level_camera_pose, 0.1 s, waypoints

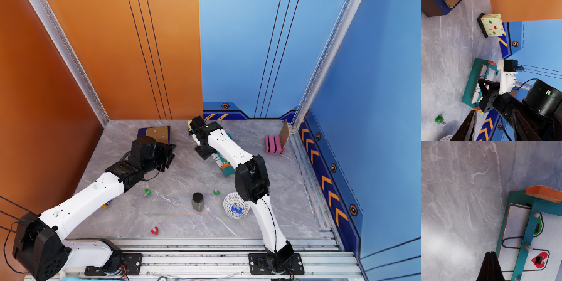R -13 775 588, 1 94 33, 75 -23 62, 0. L -156 645 496, 42 50 75, 25 -86 44, 40. Camera 879, 0 76 65, 100 0 0
R497694397501594533575477562000 L461661374542550575525414544040

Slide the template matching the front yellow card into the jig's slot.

R497698397502594533575477562000 L461661374543550575525414544040
